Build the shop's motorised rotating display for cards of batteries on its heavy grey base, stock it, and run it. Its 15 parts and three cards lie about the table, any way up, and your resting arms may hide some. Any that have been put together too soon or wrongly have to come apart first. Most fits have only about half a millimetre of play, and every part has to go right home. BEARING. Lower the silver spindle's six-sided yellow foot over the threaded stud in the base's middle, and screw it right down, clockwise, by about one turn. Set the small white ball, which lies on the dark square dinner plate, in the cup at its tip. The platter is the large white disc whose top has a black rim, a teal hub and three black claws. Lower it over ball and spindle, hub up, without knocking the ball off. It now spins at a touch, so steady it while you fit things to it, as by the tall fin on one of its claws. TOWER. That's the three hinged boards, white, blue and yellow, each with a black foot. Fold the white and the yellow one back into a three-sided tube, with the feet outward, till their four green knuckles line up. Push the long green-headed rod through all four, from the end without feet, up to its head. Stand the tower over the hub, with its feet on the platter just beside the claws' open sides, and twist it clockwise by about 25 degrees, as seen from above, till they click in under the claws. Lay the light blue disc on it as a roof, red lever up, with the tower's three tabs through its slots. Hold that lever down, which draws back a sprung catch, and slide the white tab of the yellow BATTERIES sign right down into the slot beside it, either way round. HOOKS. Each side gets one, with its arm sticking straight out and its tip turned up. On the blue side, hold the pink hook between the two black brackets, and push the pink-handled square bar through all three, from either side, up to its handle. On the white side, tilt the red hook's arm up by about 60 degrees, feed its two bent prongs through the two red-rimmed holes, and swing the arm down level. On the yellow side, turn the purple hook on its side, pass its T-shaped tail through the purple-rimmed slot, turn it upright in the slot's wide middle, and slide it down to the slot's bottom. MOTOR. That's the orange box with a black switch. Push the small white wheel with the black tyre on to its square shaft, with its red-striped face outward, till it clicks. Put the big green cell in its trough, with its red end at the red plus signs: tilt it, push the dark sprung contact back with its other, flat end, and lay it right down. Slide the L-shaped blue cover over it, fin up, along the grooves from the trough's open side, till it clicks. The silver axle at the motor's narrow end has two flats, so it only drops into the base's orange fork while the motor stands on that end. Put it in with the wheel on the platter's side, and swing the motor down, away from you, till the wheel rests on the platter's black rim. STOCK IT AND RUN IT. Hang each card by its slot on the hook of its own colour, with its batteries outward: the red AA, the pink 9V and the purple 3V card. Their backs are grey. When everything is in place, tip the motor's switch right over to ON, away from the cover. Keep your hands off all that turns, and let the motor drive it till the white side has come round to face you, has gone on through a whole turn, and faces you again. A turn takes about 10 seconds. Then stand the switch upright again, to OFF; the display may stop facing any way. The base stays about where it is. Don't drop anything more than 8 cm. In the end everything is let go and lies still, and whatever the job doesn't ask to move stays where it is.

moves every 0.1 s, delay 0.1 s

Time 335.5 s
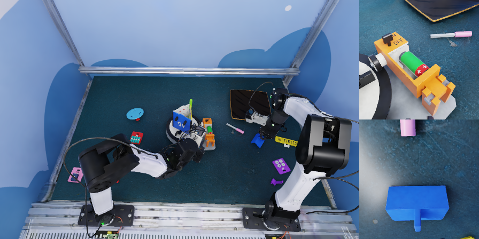C554 R593699367499600503563499578026 L522691359555546569578500438009

R498514500
R498513500
R497514498
R498513498
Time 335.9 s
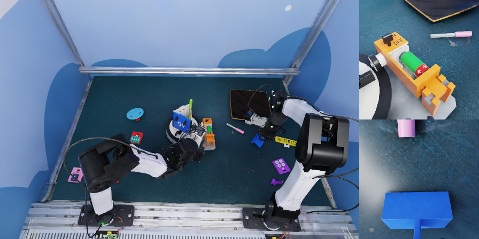C554 R593702367499600503563499578026 L522691359555546569578500438009

R498511498
R498510499
R498509499
R498508497
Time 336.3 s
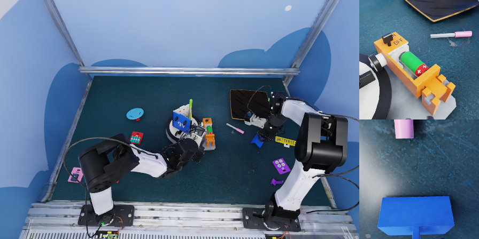C554 R593704367499600503563498578026 L522691359555546569578500438009

R498507497
R498506496
R498505497
R498506496
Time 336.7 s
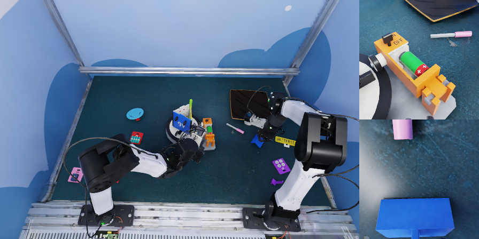C554 R593704367499600503563498578026 L522691359555546569578500438009

R498504497
R499503499
hold
hold
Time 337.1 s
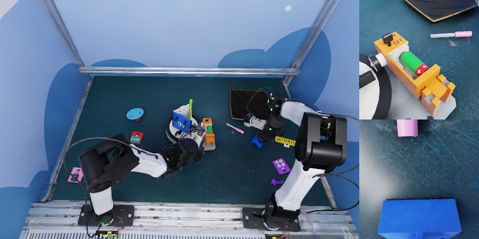C554 R593705367499600503563499578026 L522691359555546569578500438009

R499500500499500500492
R499500500499499501492
R499500500499499501486
R499499500500499500490
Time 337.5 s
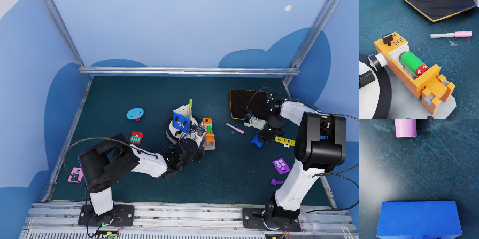C554 R593706367499600502563499578015 L522691359555546569578500438009

R499498500
R499498501
R499498500
R499498500
R500498501500500500493
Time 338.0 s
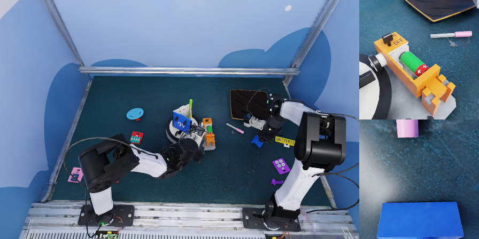C554 R592706366498600502563499578007 L522691359555546569578500438009

R500498501500500500493
R500498501500500500495
R500498501
R500498502
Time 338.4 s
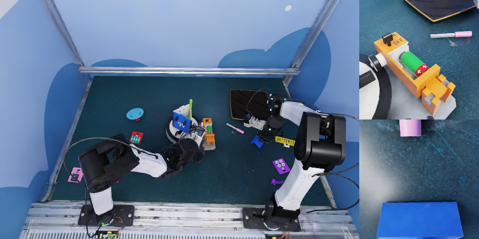C554 R592706366498600501563500578005 L522691359555546569578500438009

R500498502
R500498502
hold
hold
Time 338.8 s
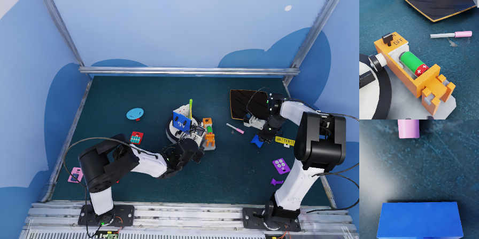C554 R592706367498600502563500578005 L522691359555546569578500438009

hold
R500496500
R500493500
R500485500
R500479500
R500478500
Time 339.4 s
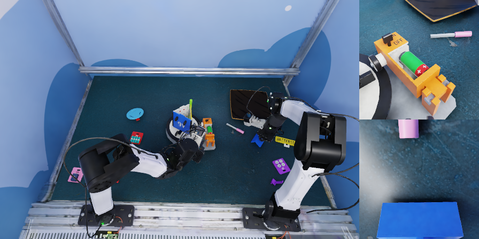C554 R592704367498600501563500578005 L522691359555546569578500438009

R500479499
R500485498
R500491497
R500494498
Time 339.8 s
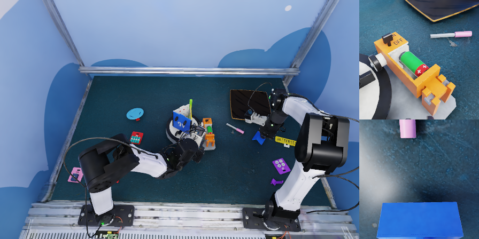C554 R592700367498600501563500578005 L522691359555546569578500438009

R500494499
R500494500
R500494500
R500495501
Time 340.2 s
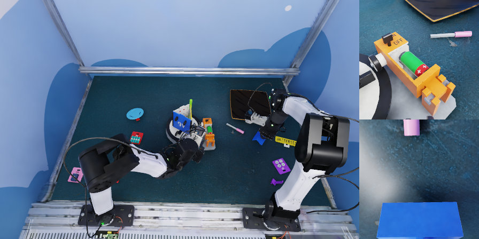C554 R592699366498600501563501578005 L522691359555546569578500438009

R500497500
hold
hold
hold
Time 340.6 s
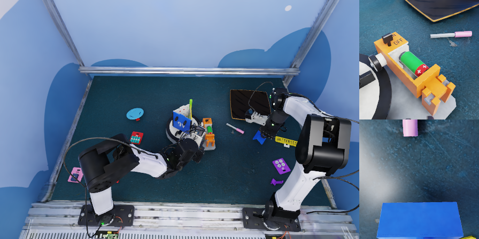C554 R592698367498600502563499578005 L522691359555546569578500438009

R497500500499503501496
R495498500498507501496
R488493501495517502496
R481489503492527503496
R475488503488537504496
R471492499483545505496
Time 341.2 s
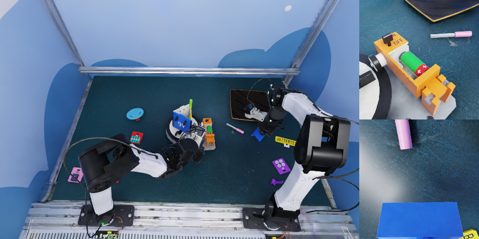C554 R589693369498600502573500568005 L522691359555546569578500438009

R469498495479550507496
R468499493477552507496
R467501492477554507496
R466502493477554507496
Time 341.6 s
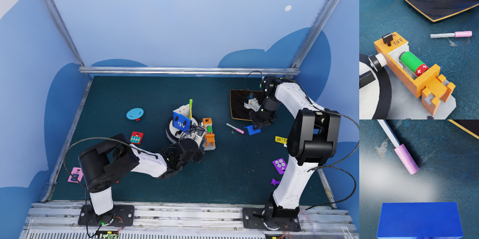C554 R581689372490599492595512529005 L522691359555546569578500438009

R465504494477554507496
R465504497478554507496
R465505498478554506496
R465505500478554506496
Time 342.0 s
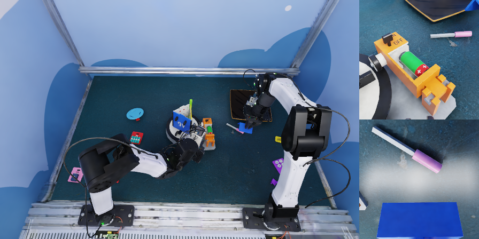C554 R571688372477596484596519478005 L522691359555546569578500438009

R464506502478554506496
R464508504478554507496
R465512506479553507496
R466517507480552506496
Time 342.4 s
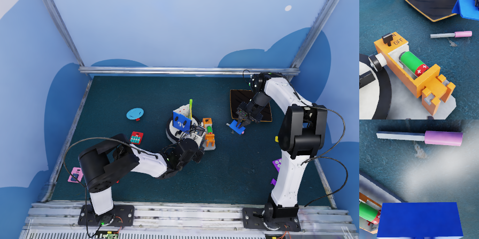C554 R561687372463592484571517432005 L522691359555546569578500438009

R469520506481548506496
R470517508483545505496
R475512510487539505496
R479508511490534504496
